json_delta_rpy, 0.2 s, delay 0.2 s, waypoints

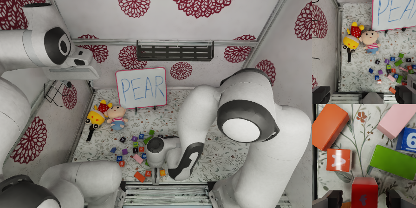R 133 58 33, 0 -1 -100, 100 -1 0, 51. L 330 374 466, 0 0 -100, 1 -100 0, 78. Camera -125 62 888, 64 -1 -77, 0 -100 0

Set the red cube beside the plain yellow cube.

{"right": {"position": {"x": 0.2, "y": 1.4, "z": -1.7}, "rotation": {"roll": 0.0, "pitch": 0.3, "yaw": -0.1}, "grip": 0.68}, "left": {"position": {"x": -0.3, "y": 0.2, "z": 0.1}, "rotation": {"roll": 0.0, "pitch": -0.2, "yaw": -0.3}}}
